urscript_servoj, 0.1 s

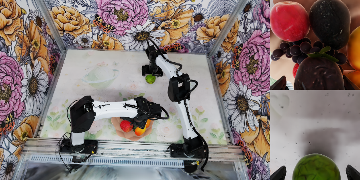R joints 22 147 136 -71 0 20, 486 -97 48, 13 7 -99, 5 -100 -6, 91. L joints -72 107 84 -73 -15 -52, 138 14 104, 21 18 -96, -34 -91 -25, 84. Camera -193 10 982, 51 0 -86, 4 -100 2
servoj([0.3853, 2.5667, 2.3765, -1.2403, -0.0066, 0.3484]) # right
rq_move(9) # right
servoj([-1.2604, 1.8680, 1.4580, -1.2682, -0.2606, -0.9021]) # left
rq_move(27) # left

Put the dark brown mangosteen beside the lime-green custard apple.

servoj([0.3728, 2.2500, 2.0569, -1.1696, -0.0562, 0.2332]) # right
rq_move(6) # right
servoj([-1.2369, 1.8446, 1.4080, -1.1609, -0.2583, -0.8624]) # left
rq_move(28) # left
